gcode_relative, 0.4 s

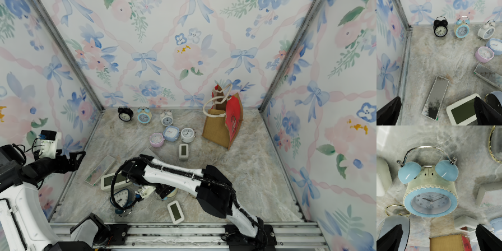R 194 54 92, 24 -23 -94, 78 62 5, 91. L 244 409 262, 80 -6 -60, -8 -100 0, 91. Camera -46 -48 796, 63 0 -78, 0 -100 0

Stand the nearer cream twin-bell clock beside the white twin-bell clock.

T1 G91 G1 X-0.4 Y0.3 Z-2.2 A-0.1 B0.1 C0.1 S91.8
T2 G91 G1 X0.0 Y0.0 Z0.0 A0.0 B0.0 C0.0 S91.8
